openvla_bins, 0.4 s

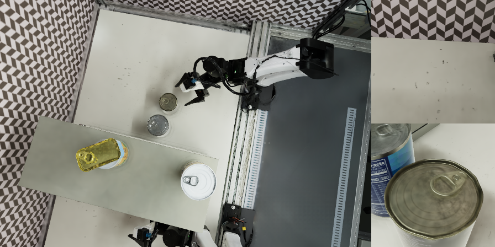R -10 -115 942, -82 44 37, -44 -89 9, 78. L -195 369 888, -98 -8 18, 10 -99 10, 95. Camera 1038, -1 -10 -100

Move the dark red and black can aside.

128 127 132 129 128 128 209 128 128 128 128 128 128 255
